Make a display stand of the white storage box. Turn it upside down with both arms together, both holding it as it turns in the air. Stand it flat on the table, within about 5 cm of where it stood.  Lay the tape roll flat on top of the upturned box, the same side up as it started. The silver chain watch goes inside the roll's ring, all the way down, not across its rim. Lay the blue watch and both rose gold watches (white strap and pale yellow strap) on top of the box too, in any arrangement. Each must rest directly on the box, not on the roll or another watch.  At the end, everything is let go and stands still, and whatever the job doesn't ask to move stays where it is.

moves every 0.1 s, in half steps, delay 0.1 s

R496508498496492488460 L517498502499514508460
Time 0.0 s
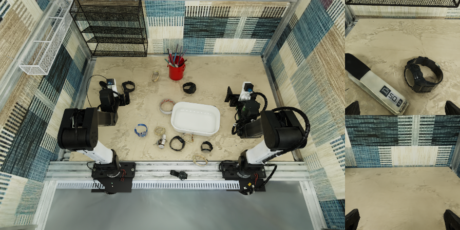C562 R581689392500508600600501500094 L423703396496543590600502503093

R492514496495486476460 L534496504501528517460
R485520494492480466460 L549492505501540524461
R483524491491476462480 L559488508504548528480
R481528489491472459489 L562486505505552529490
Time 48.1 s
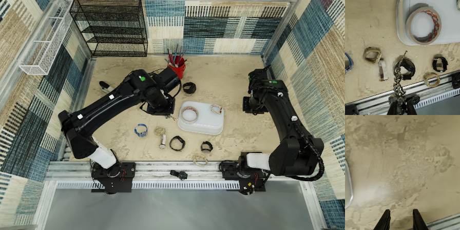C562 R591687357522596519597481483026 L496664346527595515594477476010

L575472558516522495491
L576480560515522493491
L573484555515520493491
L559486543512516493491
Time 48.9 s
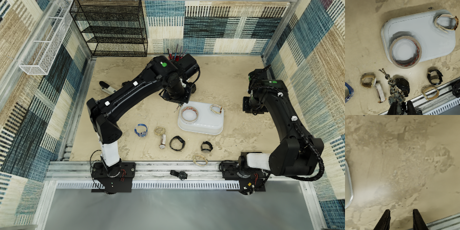C562 R591687357522596519597481483026 L509663356526595518590482460010

L544490531511508489491
L542488528511506489491
L541488527510506487491
L542486528510506487491
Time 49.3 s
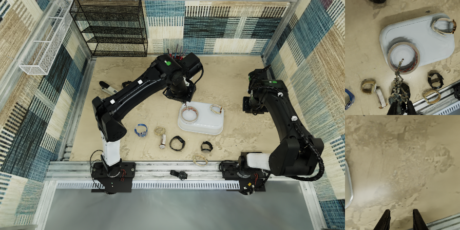C562 R591687357522596519597481483026 L511664359526595519589484457010

L542488528510506487491
L539486525507504487491
L533488520507502487491
L531486517507502487491
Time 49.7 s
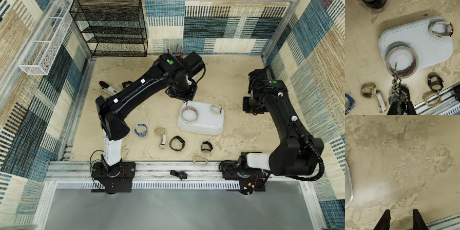C562 R591687357522596519597481483026 L513664360527594519588484455010

L527486515506502488491
L527486515506500488491
L527486515506500488491
L525488513506500488491
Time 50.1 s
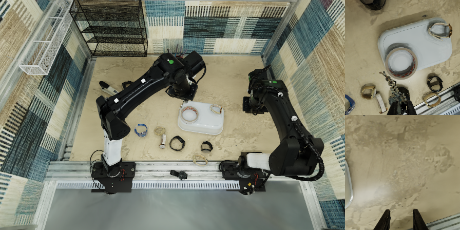C562 R591687357522596519597481483026 L514663361528594520588484455010

L521492511504500489491
L516494508502500493491
L511498504
L506500501
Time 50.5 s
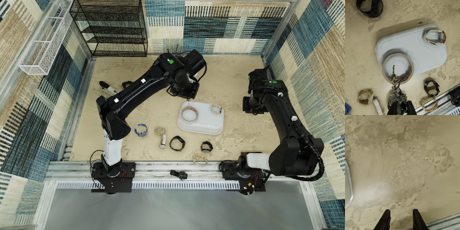C562 R591687357522596519597481483026 L516662362531592522587482454010

hold
hold
hold
hold
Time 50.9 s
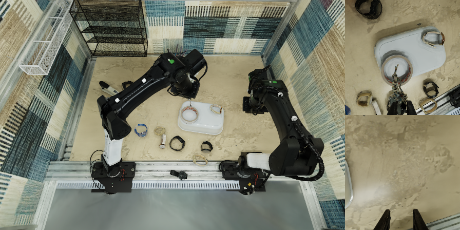C562 R591687357522596519597481483026 L517662363531592522587481454010

hold
hold
hold
hold
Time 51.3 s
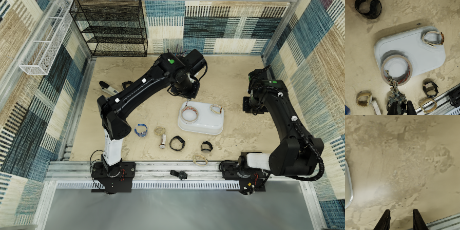C562 R591687357522596519597481483026 L517662363531592522587481454010

hold
hold
hold
hold
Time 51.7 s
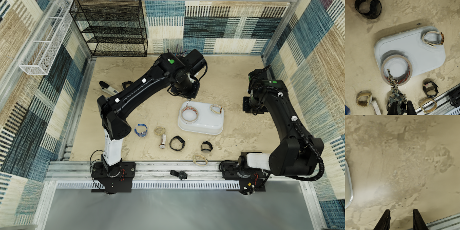C562 R591687357522596519597481483026 L517662363531592522587481454010

hold
hold
hold
hold
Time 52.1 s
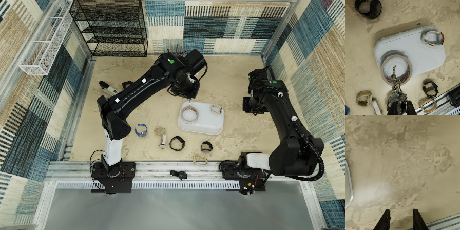C562 R591687357522596519597481483026 L517662363531592522587481454010

hold
hold
hold
hold
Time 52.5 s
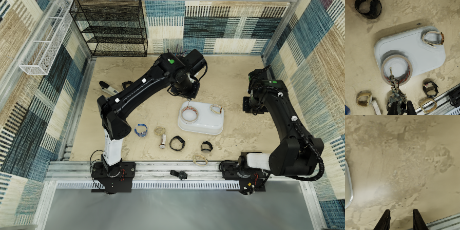C562 R591687357522596519597481483026 L517662362531592522587481454010

hold
hold
hold
hold
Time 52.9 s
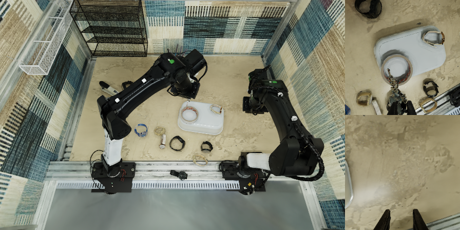C562 R591687357522596519597481483026 L517662362531592522587482454010

hold
hold
hold
hold
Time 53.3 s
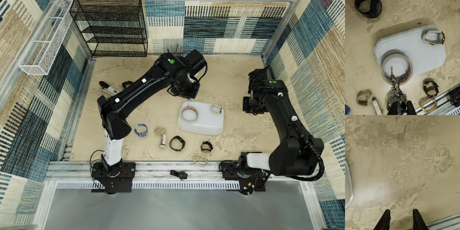C562 R591687357522596519597481483026 L517662362531593522587482454010

hold
hold
hold
hold
